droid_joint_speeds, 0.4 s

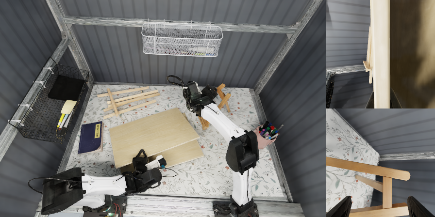R joints 28 118 105 -36 60 -31, 508 -193 225, 68 -61 -40, 14 -42 89, 74. L joints -69 73 20 3 -66 36, 225 148 93, 94 9 -32, -31 -14 -94, 9. Camera -91 33 953, 57 2 -82, 5 -100 1

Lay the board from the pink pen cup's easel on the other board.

[0.00, 0.00, 0.00, 0.00, 0.00, 0.00, 0.17, -0.04, 0.21, 0.05, -0.36, 0.23, -0.34, 0.74]
